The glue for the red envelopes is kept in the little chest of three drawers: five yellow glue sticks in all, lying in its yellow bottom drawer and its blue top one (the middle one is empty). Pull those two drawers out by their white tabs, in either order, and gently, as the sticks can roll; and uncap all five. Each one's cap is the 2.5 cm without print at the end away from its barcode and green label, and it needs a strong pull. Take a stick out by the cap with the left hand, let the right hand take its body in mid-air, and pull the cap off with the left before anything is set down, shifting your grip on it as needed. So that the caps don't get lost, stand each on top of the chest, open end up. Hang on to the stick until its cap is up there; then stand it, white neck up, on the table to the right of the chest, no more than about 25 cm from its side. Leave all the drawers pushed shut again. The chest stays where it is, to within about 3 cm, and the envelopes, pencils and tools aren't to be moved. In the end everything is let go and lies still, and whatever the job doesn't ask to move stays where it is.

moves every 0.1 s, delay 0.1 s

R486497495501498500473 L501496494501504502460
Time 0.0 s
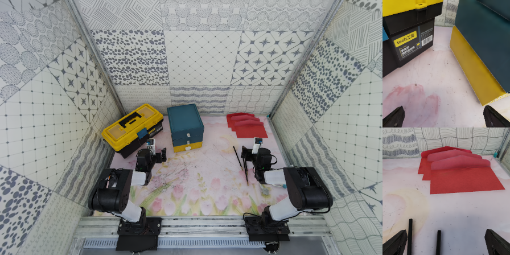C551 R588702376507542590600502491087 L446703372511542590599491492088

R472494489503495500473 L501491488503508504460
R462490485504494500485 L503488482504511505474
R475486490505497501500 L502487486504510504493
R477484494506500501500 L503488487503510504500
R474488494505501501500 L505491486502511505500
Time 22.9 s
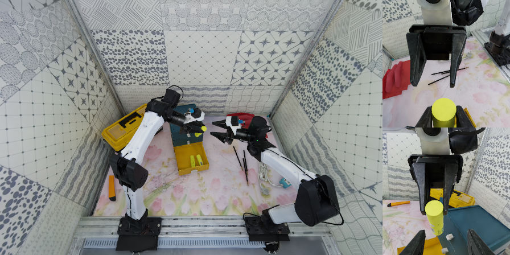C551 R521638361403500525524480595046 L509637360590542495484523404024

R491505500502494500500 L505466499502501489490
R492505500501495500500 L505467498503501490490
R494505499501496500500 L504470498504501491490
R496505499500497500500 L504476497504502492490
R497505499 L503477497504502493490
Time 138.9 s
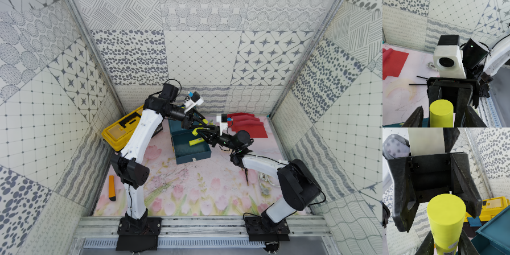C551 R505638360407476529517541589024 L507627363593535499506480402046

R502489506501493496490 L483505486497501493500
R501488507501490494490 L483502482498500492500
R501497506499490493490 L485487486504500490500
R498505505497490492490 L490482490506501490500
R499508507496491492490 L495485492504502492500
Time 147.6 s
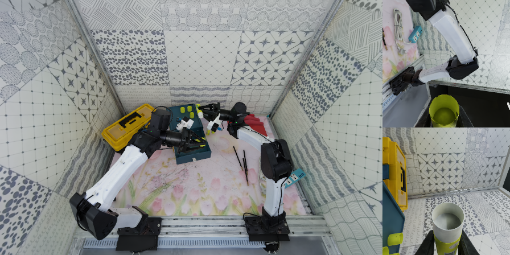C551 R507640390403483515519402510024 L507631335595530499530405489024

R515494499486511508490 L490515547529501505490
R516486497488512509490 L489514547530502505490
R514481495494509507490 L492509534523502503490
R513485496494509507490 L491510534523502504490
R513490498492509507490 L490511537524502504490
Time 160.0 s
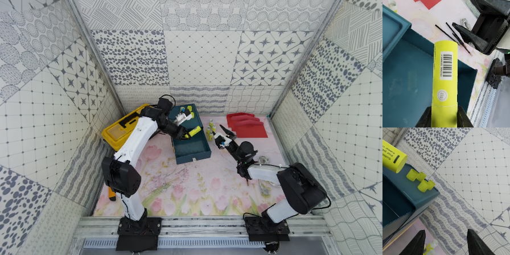C551 R531656375446483582567432530046 L493656361571570509555453431025

R492473476521494483500 L517457496491487475490
R491474476521494483500 L519456496491488475490
R489475478522494483500 L520456496492488475490
R489476480522494483500 L520455497492488475490
R487476482523494484500 L520454496493488475490
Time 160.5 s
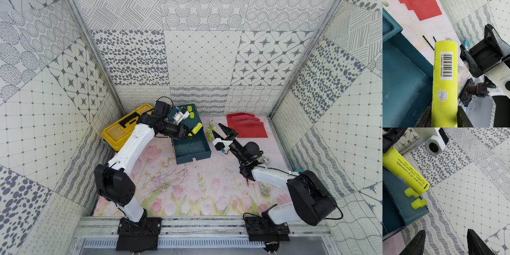C551 R527647368435475572550415516046 L498651359583555513554430453024

R486473484524493484500 L520452497493488475490
R486473485524493485500 L518452498494488475490
R485474486524494485500 L518450499494488474490
R485478487524494485500 L516450500494488474490
R484481489524494485500 L515448500495487475490
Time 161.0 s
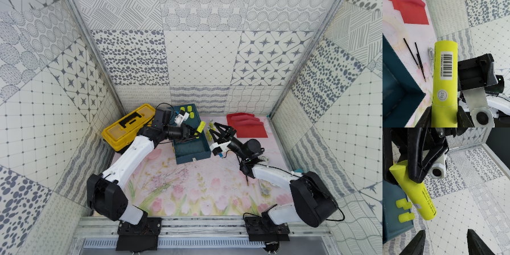C551 R522639364424470558533406495046 L505645356591538520542412477024

R489487492518496489500 L509453503499490481490
R493495495511498492500 L503458505504493486490
R496502499505499495500 L499464506507495491490
R498503501502500497500 L498471504508497494490
R499502501 L497474502508498495490
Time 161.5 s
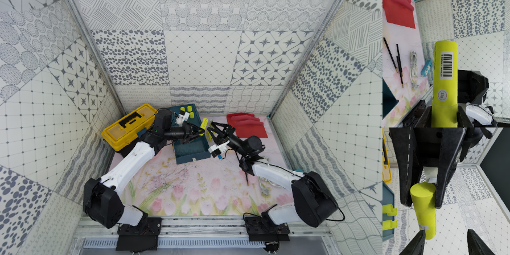C551 R519635362419468550526405481046 L509640356593528525532406487024

R500501502 L497475502509499495490
L497477501508499496490
L498483500507499497490
L499490500504500499490
L500495501
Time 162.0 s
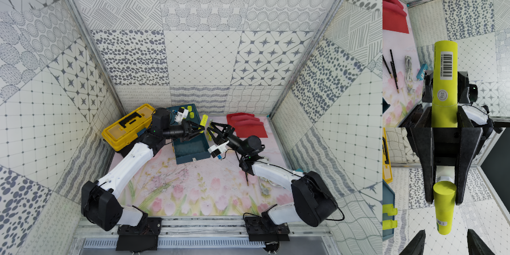C551 R519636362419469550525405481046 L508634355594522527528406481024

L500498501
hold
hold
L500503501
L500504501
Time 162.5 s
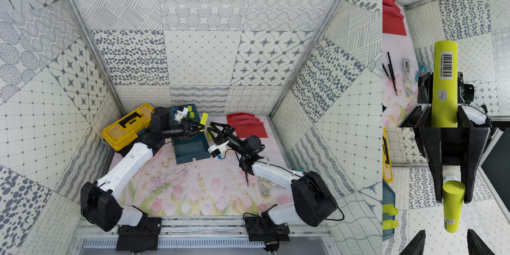C551 R519636362419469550525405481046 L508633356594521527527406479024

L500505500
L501505501
L501504501
L501504501
L501503501
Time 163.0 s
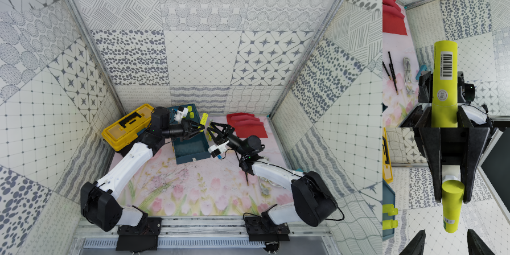C551 R519636362419469550525405481046 L508633355594522527528406479024

L501503501
L501503501
hold
hold
hold
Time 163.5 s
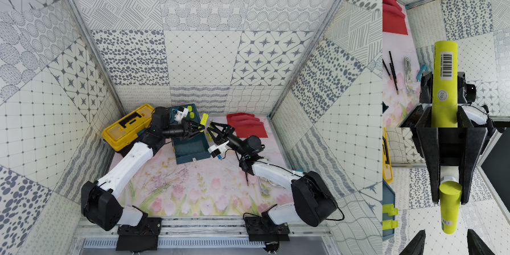C551 R519636362419469550525405481046 L508634356594522527528406480024

hold
R490493508499501500500
R480487517498502501500
R477487519499503501500
R480494517498503500500
R490503511498503499500
R497504507498503499500
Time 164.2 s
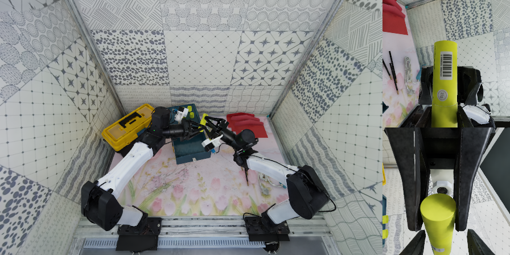C551 R511631367419468550526405481046 L508634356594522527528406480024

R500503503499503499500
R500501502
hold
hold
R501499500501501500460
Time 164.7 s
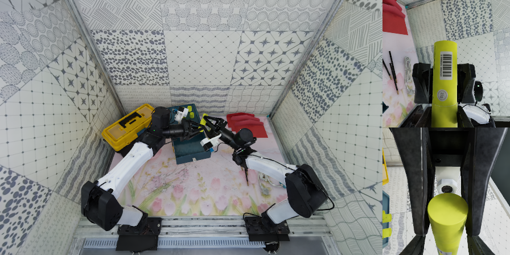C551 R511632368420469551525405482046 L508634356594522527528406480024

R501499500501501500460
R501499499501500500475
R500499499500500500477
R500500499500500500477
R501499499500500500477
R500499499 L500499500500500500523
R500500500 L500500500500500500523
